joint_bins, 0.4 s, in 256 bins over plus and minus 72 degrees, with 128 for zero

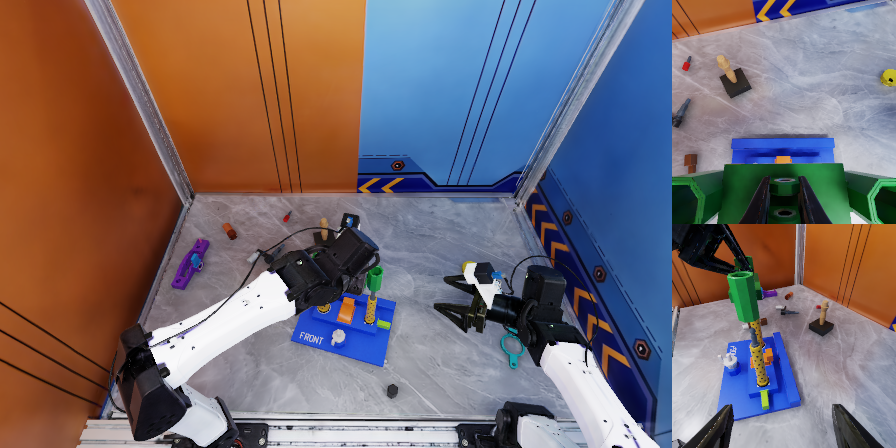R joints -6 54 30 -10 -65 -30, 247 -180 204, 45 86 -24, 88 -47 -1, 68. L joints -52 86 83 -48 -24 -28, 288 32 248, 68 -20 -71, -28 -96 1, 22. Camera -135 49 872, 66 1 -75, 1 -100 -1

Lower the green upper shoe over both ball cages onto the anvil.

128 128 128 128 128 128 189 128 127 118 137 128 128 0
